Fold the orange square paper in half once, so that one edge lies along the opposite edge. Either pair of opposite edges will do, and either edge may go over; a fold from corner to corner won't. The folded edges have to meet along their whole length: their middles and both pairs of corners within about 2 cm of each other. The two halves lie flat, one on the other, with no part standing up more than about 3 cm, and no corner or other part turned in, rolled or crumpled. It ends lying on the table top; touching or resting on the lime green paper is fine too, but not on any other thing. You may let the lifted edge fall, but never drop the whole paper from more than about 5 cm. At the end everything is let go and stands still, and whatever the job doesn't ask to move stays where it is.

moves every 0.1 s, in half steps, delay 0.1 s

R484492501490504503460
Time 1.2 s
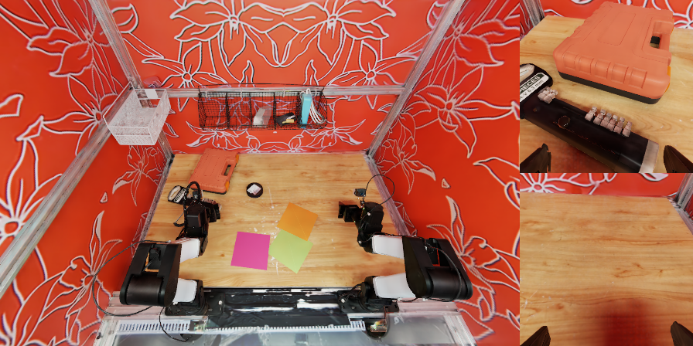C550 R600699378504543590600493499087 L441699376484543589598499518087

R470482500481508505460
R446468504473514509465
R434460505466520512486
R459484494467520510493
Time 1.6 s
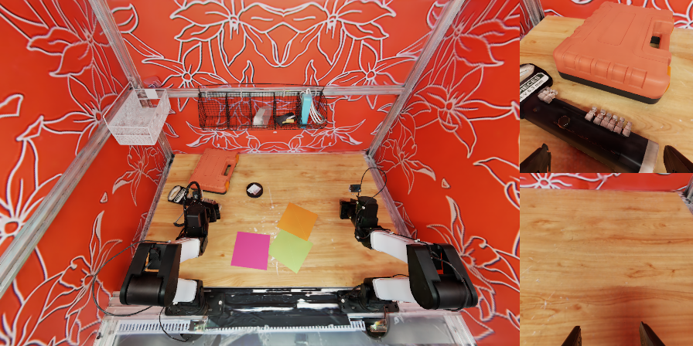C550 R589693381502552585600497499034 L441699376484543589598499518087

R463506482461524508500
R457516477458526508500
R452506484464522508500
R443502489467522507500
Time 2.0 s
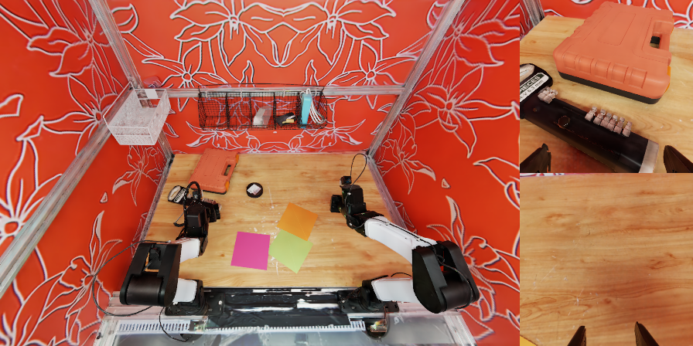C550 R580692381505564577600501493034 L441699376484543589598499518087

R445510486462526506500
R444510488465524506500
R438512485465524506500
R441514482464526505500
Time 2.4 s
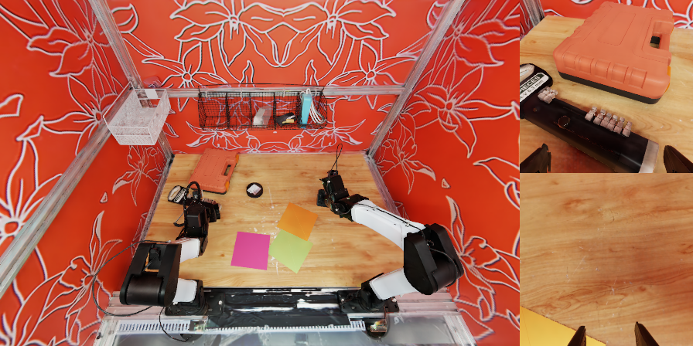C550 R569692381507576565599504486034 L441699376484543589598499518087

R442512484466524505500
R439516484465522503500
R439520481464524505500
R443520482466520505500
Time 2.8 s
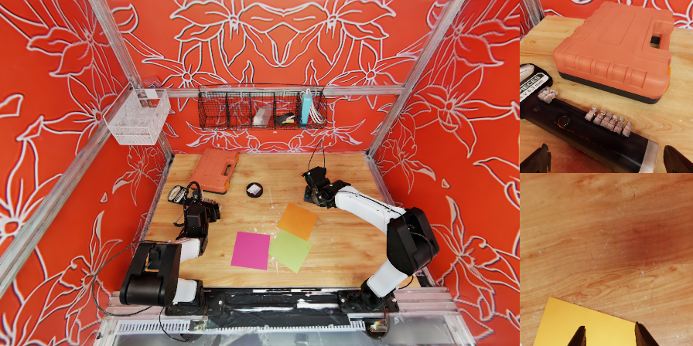C550 R557692382509585552597504477034 L441699376484543589598499518087

R439528478462520506500
R435534476460520507500
R443532479464518505500
R442542474460518507500
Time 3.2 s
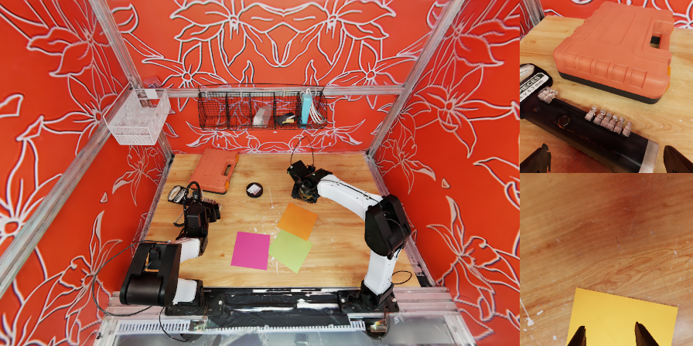C550 R545696384508592538595505468034 L441699376484543589598499518087

R447546470458518506500
R457536474464516505500
R465542470464514505500
R474540468465514503500
